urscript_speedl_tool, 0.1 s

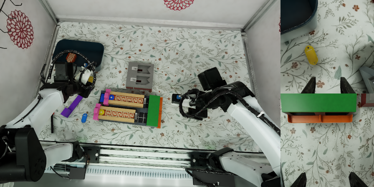R 209 668 174, -33 94 4, 12 0 99, 67. L -236 733 301, 22 87 44, 88 1 -47, 38. Camera 800, 2 94 34, 100 -2 0

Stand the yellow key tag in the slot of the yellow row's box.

speedl(in_tool([0.000, 0.000, 0.000, 0.00, 0.00, 0.00]), a=5) # right
rq_move(73) # right
speedl(in_tool([0.015, -0.033, 0.064, 0.21, 0.10, -0.42]), a=5) # left
rq_move(150) # left
